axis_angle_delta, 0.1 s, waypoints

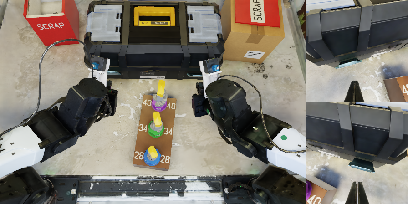R 274 -138 127, 77 22 -60, 27 -96 0, 0. L 279 119 131, 78 -24 -58, -28 -96 1, 0. Camera 4 9 721, 35 -2 -94, -1 -100 2

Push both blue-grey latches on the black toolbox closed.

right position: 0.0 0.0 0.1; rotation: 0.76 -0.64 -0.12 0.3
left position: -0.1 0.1 -0.1; rotation: 0.70 0.70 -0.18 0.7
